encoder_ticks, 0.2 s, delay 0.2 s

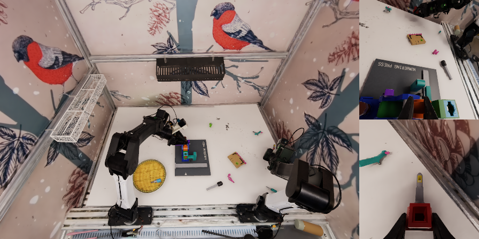R joints -29 84 21 25 2 2, 298 -477 50, 66 -41 -63, -53 -85 0, 30. L joints -19 111 81 -47 61 52, 325 37 155, -18 -86 -47, -94 1 35, 14. Camera -119 63 883, 64 0 -77, -2 -100 -1
1719,3000,2284,2327,2072,2073,30,1827,3316,2974,1518,2745,2643,14

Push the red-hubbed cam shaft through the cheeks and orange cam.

1719,3000,2284,2327,2072,2073,0,1828,3327,2969,1538,2732,2639,10
